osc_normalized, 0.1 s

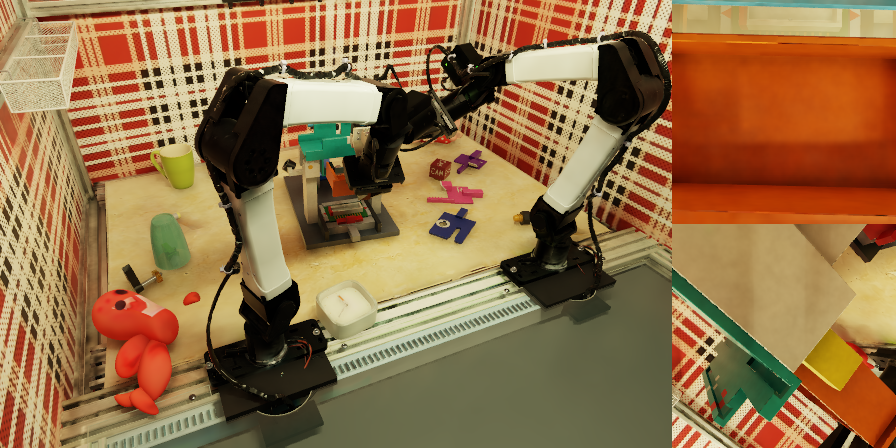R 267 -99 231, 13 87 -47, -73 -23 -64, 17. L 171 45 172, 49 -6 -87, -14 -99 -1, 18. Camera -517 394 640, 75 -32 -58, -39 -92 0

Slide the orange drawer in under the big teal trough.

[0.000, 0.000, 0.000, 0.000, 0.000, 0.000, 0.65, 0.004, 0.001, -0.001, 0.000, 0.000, 0.000, 1.00]
